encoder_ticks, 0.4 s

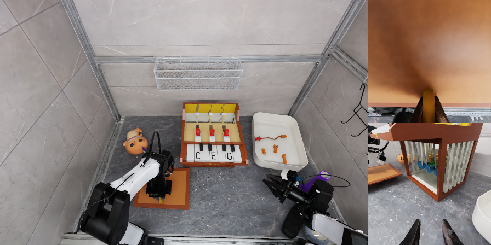R joints -16 69 9 38 -67 -19, 268 -225 132, 60 78 -15, 79 -61 -2, 29. L joints -17 84 53 -70 3 -18, 177 237 70, -20 -1 -98, 2 -100 0, 12. Camera -102 92 877, 67 7 -73, 8 -100 -2
1862,2834,2155,2478,1282,1832,29,1852,3002,2646,1250,2086,1839,12

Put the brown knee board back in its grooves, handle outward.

1862,2834,2155,2478,1282,1832,30,1773,2817,2518,1374,2038,1657,0
